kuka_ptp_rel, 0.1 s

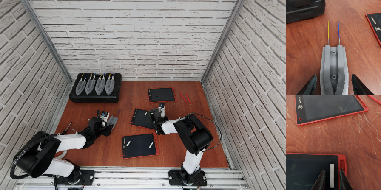R joints 30 102 41 13 30 30, 380 -184 32, 74 -16 -66, -20 -98 1, 22. L joints -25 82 20 21 -6 -4, 307 172 45, 72 -24 -66, -32 -95 0, 57. Camera -134 -58 910, 63 0 -78, 0 -100 1

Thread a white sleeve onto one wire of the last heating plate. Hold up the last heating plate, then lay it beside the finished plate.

R: PTP_REL {A1 0.21, A2 0.58, A3 -0.36, A4 0.89, A5 0.17, A6 0.21}
R: GRIP(22.0)
L: PTP_REL {A1 0.11, A2 1.74, A3 0.61, A4 1.17, A5 0.08, A6 0.09}
L: GRIP(58.1)
